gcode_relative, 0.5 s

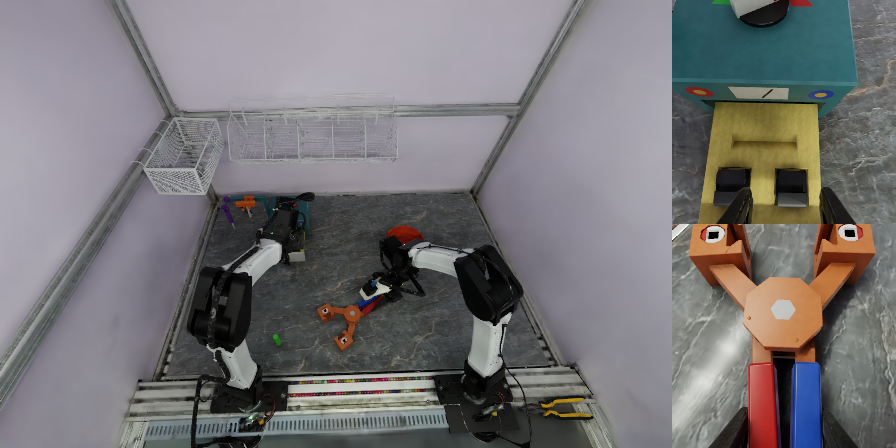R 244 -47 28, -35 61 -71, 87 49 0, 40. L 455 211 100, 64 0 -77, 3 -100 2, 42. Camera -106 77 873, 63 -2 -78, -3 -100 0

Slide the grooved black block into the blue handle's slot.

T1 G91 G1 X0.0 Y0.0 Z0.0 A0.0 B0.0 C0.0 S0.0
T2 G91 G1 X7.3 Y-2.7 Z-14.7 A-0.2 B1.3 C0.0 S42.7
